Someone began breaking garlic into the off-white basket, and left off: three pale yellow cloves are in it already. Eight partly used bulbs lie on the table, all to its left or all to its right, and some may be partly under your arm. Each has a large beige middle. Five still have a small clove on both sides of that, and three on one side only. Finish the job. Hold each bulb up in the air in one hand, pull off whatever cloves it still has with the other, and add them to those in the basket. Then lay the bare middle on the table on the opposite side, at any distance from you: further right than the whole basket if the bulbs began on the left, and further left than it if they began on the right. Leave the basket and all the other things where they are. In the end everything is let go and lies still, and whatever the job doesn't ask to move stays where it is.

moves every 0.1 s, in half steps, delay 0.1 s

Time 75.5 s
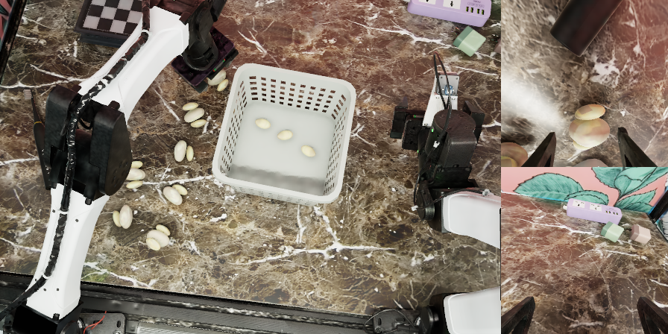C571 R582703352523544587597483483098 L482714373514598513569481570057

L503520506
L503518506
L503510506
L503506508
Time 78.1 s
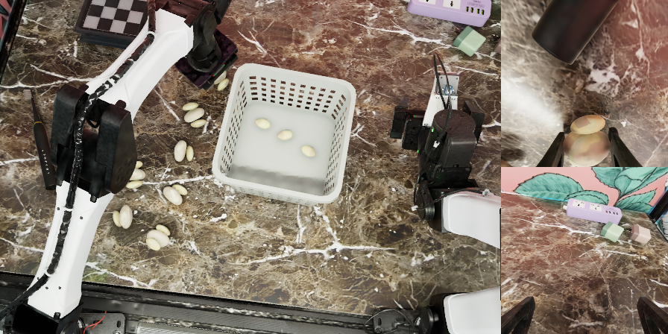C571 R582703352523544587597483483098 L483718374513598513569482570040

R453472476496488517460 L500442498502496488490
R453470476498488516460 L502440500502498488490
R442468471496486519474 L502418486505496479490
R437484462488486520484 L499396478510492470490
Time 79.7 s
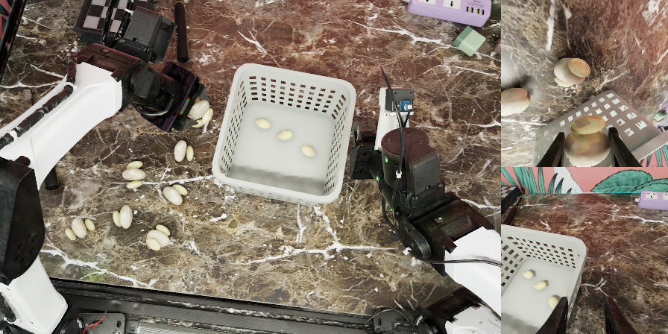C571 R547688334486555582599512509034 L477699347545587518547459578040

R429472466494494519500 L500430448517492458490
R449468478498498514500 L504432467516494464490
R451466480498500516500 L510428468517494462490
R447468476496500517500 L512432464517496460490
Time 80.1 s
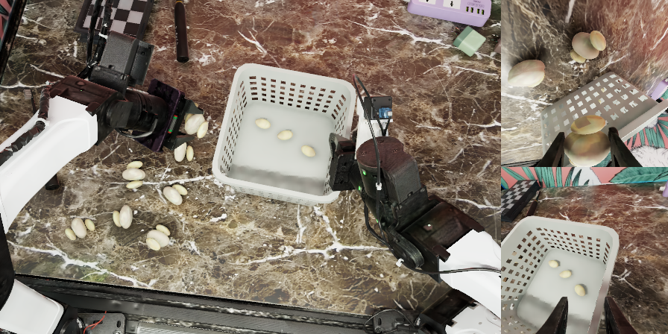C571 R536687329477557579597520514034 L476694339556579523537451579040

R428466469497496521500 L507438441515494458490
R447472480498500516500 L507438461516496464490
R451476482496500515500 L514436464517496462490
R445478479494500515500 L517442460517496460490
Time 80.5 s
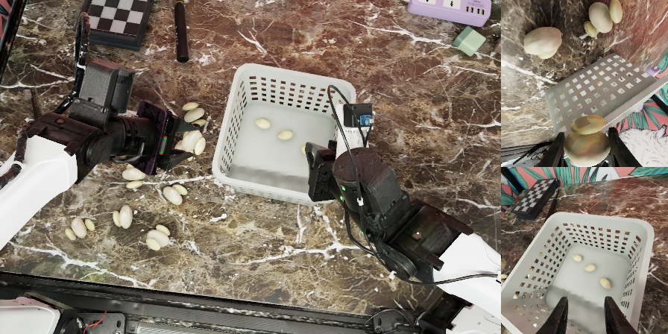C571 R526684324469557576594528518034 L476691329564572526528447580040

R426470471492496519500 L515448440513496458490
R445472481496498515500 L517446458514498464490
R449474482494500515500 L521442471515500462490
R443474477494500515500 L523448471515500460490
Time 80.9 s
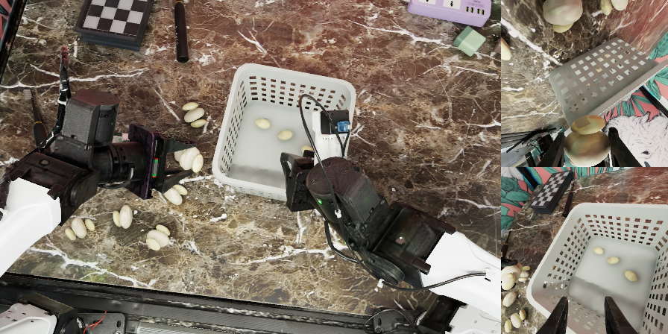C571 R516683319461558571591535521034 L475689321572563529516443581040

R426472469492496517500 L521456457513500456490
R445474479496498515500 L520454469514502464490
R447474480494498515500 L519448490517504472490
R441472477494498517500 L517448504518504480490
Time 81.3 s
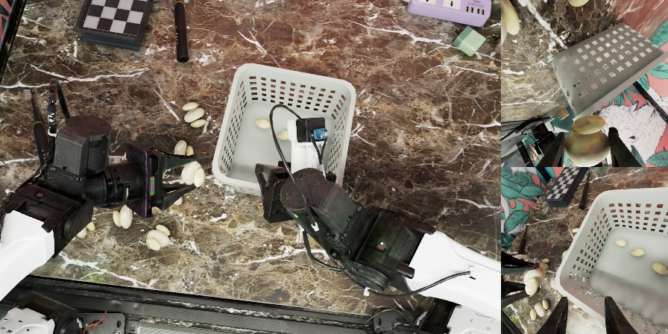C571 R506681314454559567588542524034 L476689315579553531506443582040

R426468471492494519500 L512458502516504484490
R441472477494496517500 L510464499514506486490
R450472484494498517500 L510466497515506488490
R452472484494496517500 L508470499513506490490
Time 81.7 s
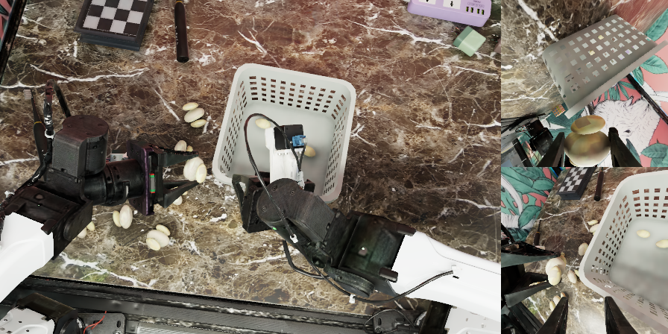C571 R497680309448559562584547525034 L478686315581549532504440580040

R447470482494494519500 L506478501509504493490
R452470484494494519500 L502490502506502497490
R458472489496494517500
R466476498500496514500
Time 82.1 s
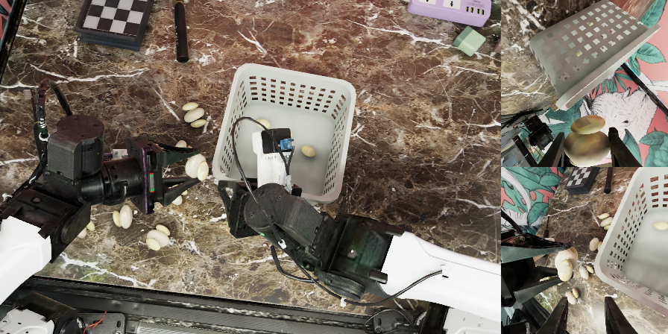C571 R491679306443559558581553525034 L479683316583544533503436577040

R468480506501498512500
R471484510503500510500
R471486512503500510500
R472482516505502509500
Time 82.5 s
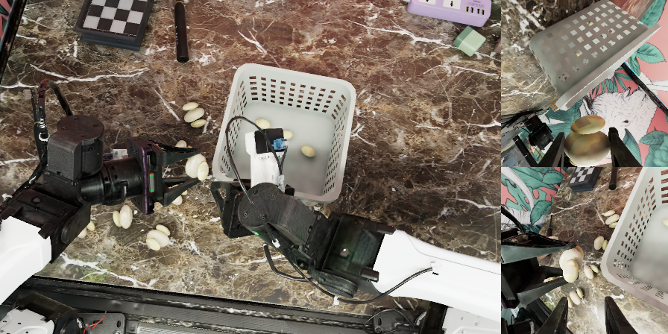C571 R489680306442559557580554525034 L479683316583544533503436577040

R474480515505502509500
R479476513505502509500
R483474512505502509500
R485472510505502509500
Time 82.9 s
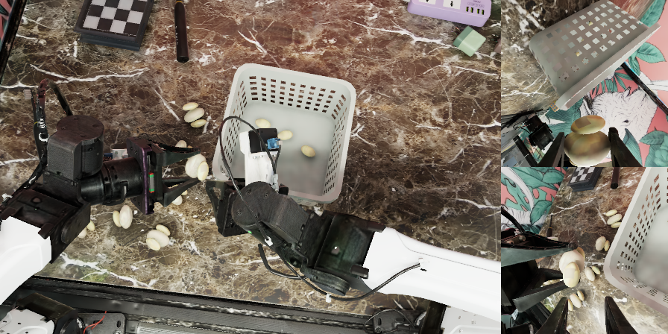C571 R487681307442558557580555525034 L479683316584544533503436577040

R487474510503502508500
R489476509503502508500
R489478509503502506500
R491482505
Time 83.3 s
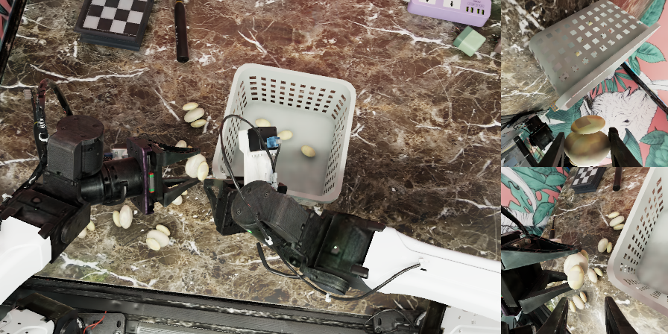C571 R486680307441557557579556526034 L479683316584544533504436577040

R494490503
R498496502
hold
hold
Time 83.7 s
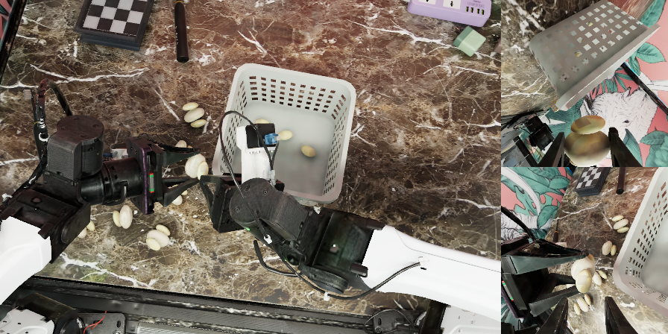C571 R485678308440555558578557526034 L479683316583544533504436577040

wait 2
R493504509504502501500
R486510514
R482512518506504501500
R484510516506502501500
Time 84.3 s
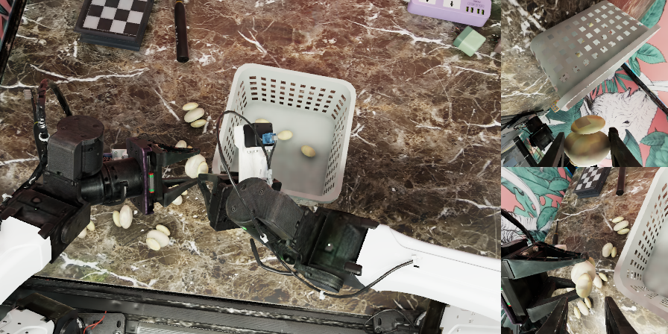C571 R484679309441555559578557525034 L478683316583545533504436577040

R486502514506502503500
R486498514506502503500
R485498512506502501500
R485502512506502501500
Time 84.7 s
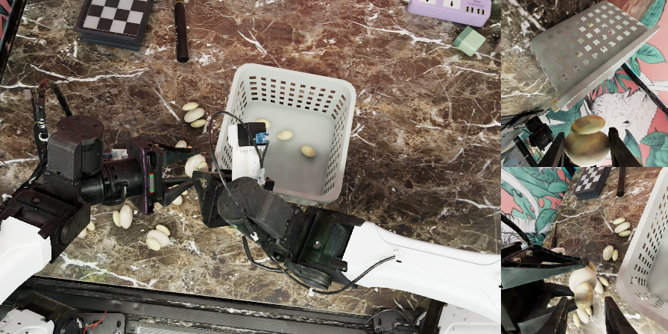C571 R482681311441553561578557525034 L478683316583545533504436577040

R489502509
R495500507
R499498504
R498496502
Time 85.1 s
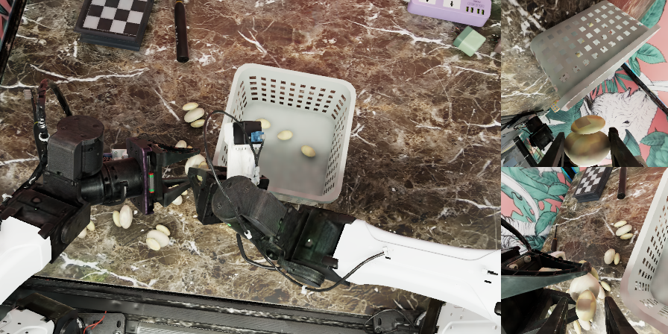C571 R480682312442552562578557525034 L478683316583545533504436577040

hold
hold
hold
hold
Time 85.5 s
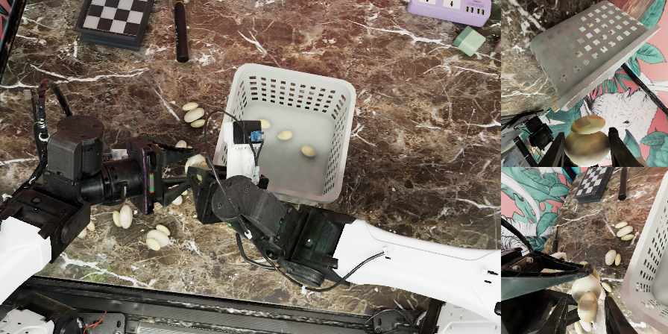C571 R480681313441552562578558525034 L478683316583545533504436577040

hold
R500502500500500500467
R500502500500500500467
R498498498500500502484
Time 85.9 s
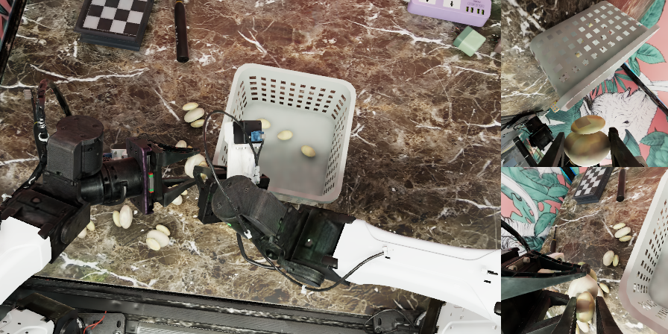C571 R481682313442552563579556525017 L478683316583545533503436577040

R498498498500498502484
R498498498500498502484
R505494491 L498504502496510486490
R512488482 L497506506493522475490
R525480473 L499508506492532465490
R537474461 L497508508493536461490
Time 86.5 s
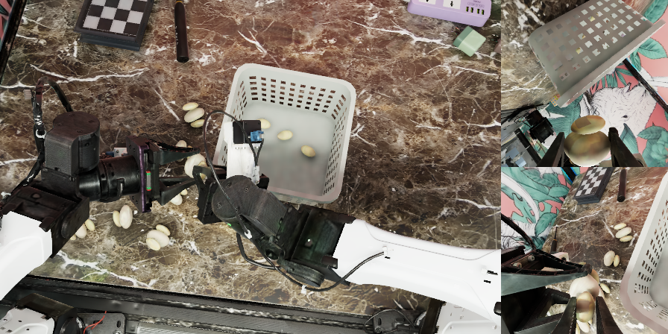C571 R480681313442552563578557526017 L479683316588539527504438578040

R548468450 L495508509496526470490
R554472449 L495502505499518478490
R566504480494496481490 L510482483511510493490
R577532506488488465490 L515478474517500508490
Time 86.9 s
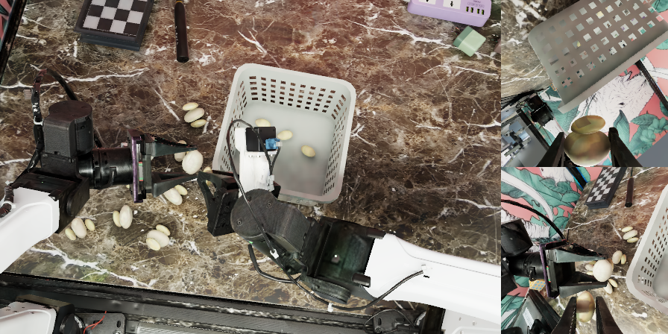C571 R484671307437546563574560529017 L477686318594529517503442581040

R575554533487480459490 L515484472518494516490
R567556550487476459490 L511490478517490520490
R549550550488472465490 L504506487509484523490
R525536525489474475490 L499518494502486518490
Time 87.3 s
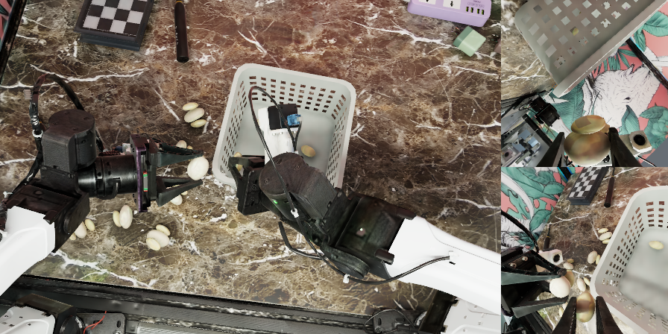C571 R495676316443557559581550530017 L480681314593531521506433574040

R519538524489470477490 L497518494500486520490
R526540531489470477490 L499516494502486520490
R532542548487470475490 L502510488507486523490
R526534533490476481490 L501506492506488517490
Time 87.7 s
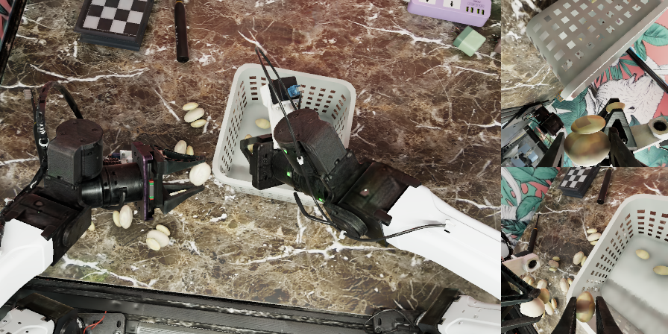C571 R500680325444565552583543536017 L481682312588539526508432573040

R519544522488472481490 L496508500531502522490
R516556518487468479490 L493512507556518527490
R518564528485468478490 L495510507574532531490
R517580522487470477490 L495506505585538534490
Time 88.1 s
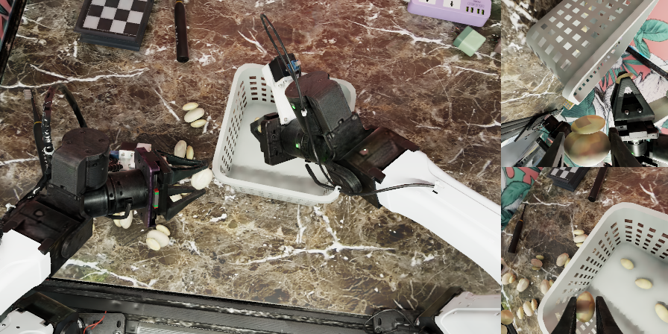C571 R503686334446571545583536543017 L481682310585543530517422560040

R506590503485468480490 L497504504589542535490
R499596490486466482490 L498504502593544535490
R496568486488474487490 L498502502570534526490
R497562490493482493490 L500502504580538528490
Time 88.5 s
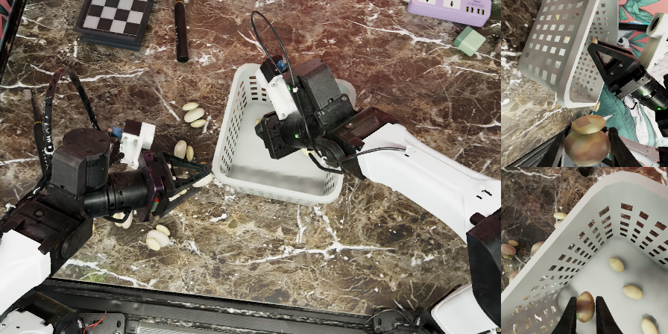C571 R505702337449580532580530552017 L481683311585543530541410515040

R493562495498488498490 L500502502593544535490
R493562495496492500490 L500502502587542532490
R499570488492496499490 L499502504601550538490
R502564484492498499490 L499500504616556542490
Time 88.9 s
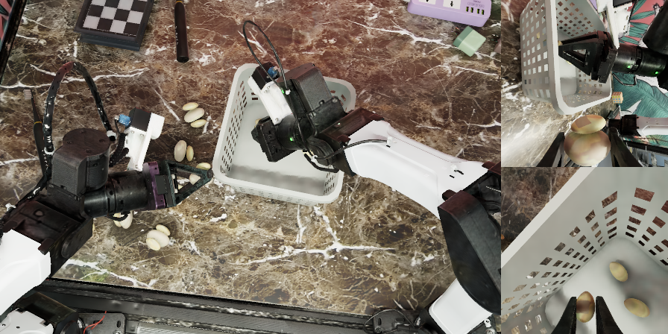C571 R503708339449580532578528556017 L481683311585543531551417476040

R502544484492498499490 L500500502633566548490
R504532481492498499490 L500500502639570551490
R505522479492498499514 L500500502644572553490
R507522477492498499513 L500500504646572552490
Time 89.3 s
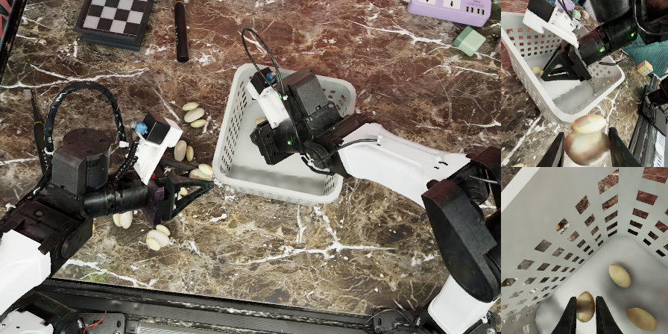C571 R502711340448579532578528556018 L481683311585544530546468417040

R513494474490498497514 L500498504646572552490
R516466470488498498500 L500498504646572552490
R515462472490498497500 L500498504608552539490
R511430476495498505500 L500498504569534524490
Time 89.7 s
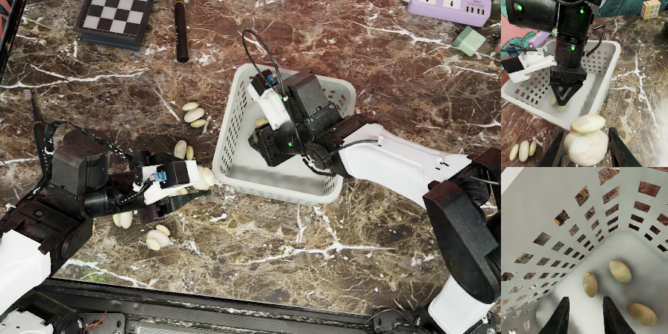C571 R503711338449580530578528556031 L481683311585544530518529406040

R508410481499498510500 L500498504536518512490
R509400477500498514500 L500498504519508506490
R504398465502498516500 L502498504510504503490
R496404452500498516500 L500498504506502501490
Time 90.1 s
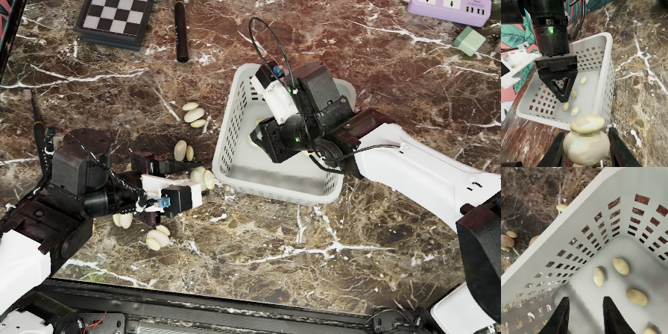C571 R504700336445577532576531557031 L481682311585544530505549413040

R491412445498498516500 L502498504
R485428429496498517500 L502498502
R475444414494498517500 L502498502
R474458404494498517500
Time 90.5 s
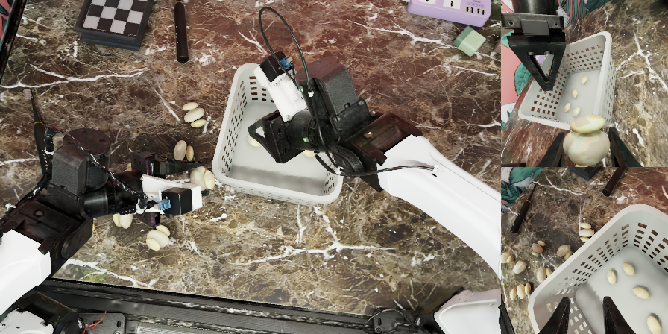C571 R502685331438570535572534560031 L481682311585544530504551414040

R474468404494500515500
R475472412496504517500
R474470425498506516500
R486480449499508512500
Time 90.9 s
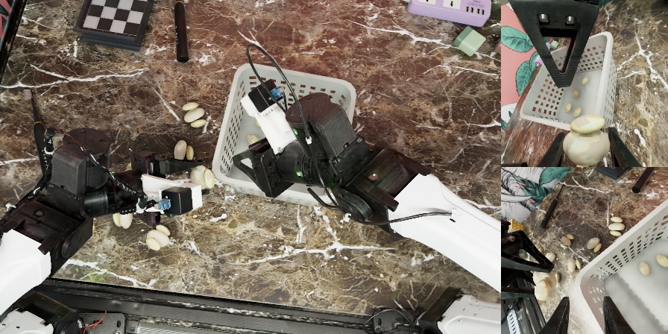C571 R495679314430564532566540563031 L481682312585544531504552415040

R489480461499508512500
R492484465499508512500
R491484461499506512500
R492482465501506512500
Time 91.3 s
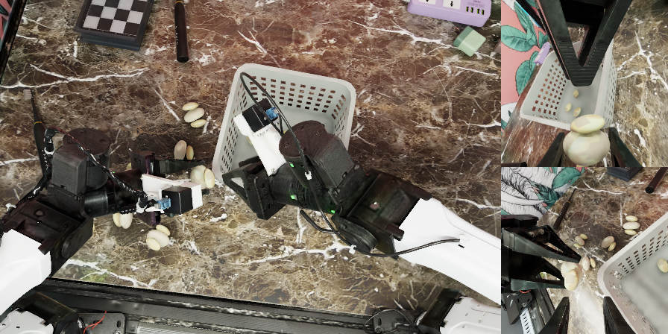C571 R493677309427560533564543563031 L481682312585544531505552414040

R497486476501506512500
R497494490501506508500
R496502499499506506500
R492506501499504504500
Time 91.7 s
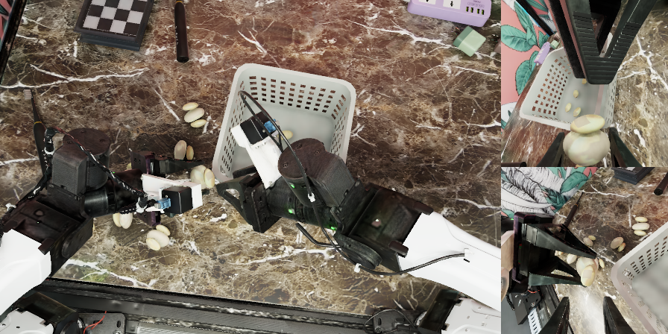C571 R491674306425556534563545564031 L481682312585544531505551414040

R488512501
R488520501
R490520499
R494512499
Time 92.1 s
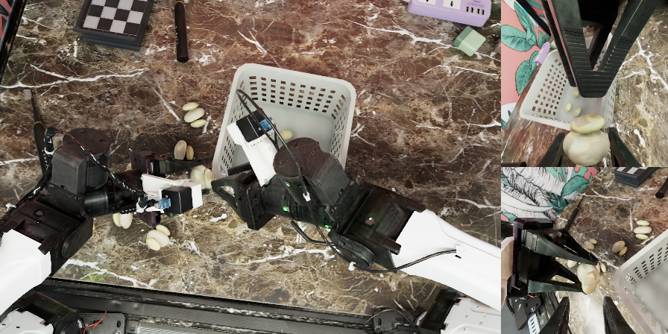C571 R489676307424555535562545564031 L481682312585544531505551414040

R498506496
R500504496
R501506496
R501506494
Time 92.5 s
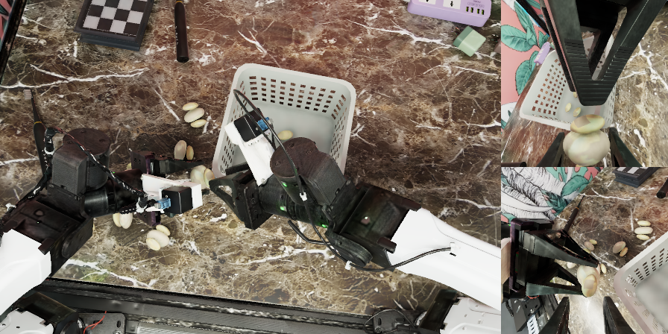C571 R488676307424555535562546564031 L481682312585544531505551414040

R501506494
R501506496
R504506498
R504506498
